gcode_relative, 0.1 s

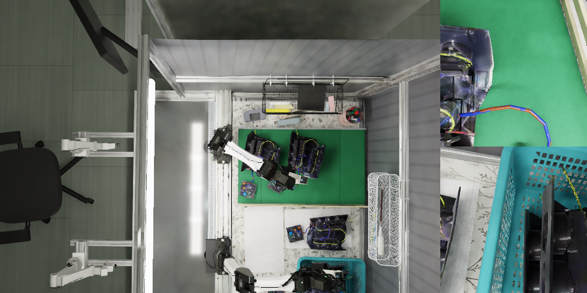R 514 -312 235, 70 -2 -71, 10 -99 12, 54. L 347 134 241, 64 -18 -74, -19 -98 7, 33. Camera 19 247 1993, -2 3 -100, 100 0 -2

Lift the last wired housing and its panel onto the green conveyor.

T1 G91 G1 X-5.2 Y5.2 Z-3.9 A0.3 B0.6 C0.3 S56.2
T2 G91 G1 X3.3 Y-7.3 Z-3.6 A-0.2 B0.2 C0.1 S34.0
